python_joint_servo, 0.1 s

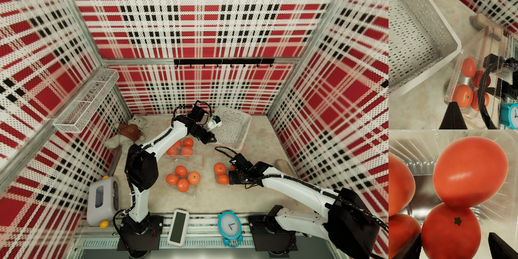R joints 36 74 39 -43 10 35, 204 -188 56, 26 -2 -97, 1 -100 2, 81. L joints -34 117 107 -48 37 14, 359 -56 201, 0 -73 -68, -85 -35 38, 0. Camera -51 54 796, 64 0 -77, -1 -100 0
right.servo_j([0.631, 1.291, 0.678, -0.747, 0.170, 0.610])
right.gripper.move(0.081)
left.servo_j([-0.592, 2.043, 1.859, -0.835, 0.649, 0.243])
left.gripper.move(0.000)

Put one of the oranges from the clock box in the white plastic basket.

right.servo_j([0.638, 1.328, 0.643, -0.664, 0.152, 0.622])
right.gripper.move(0.080)
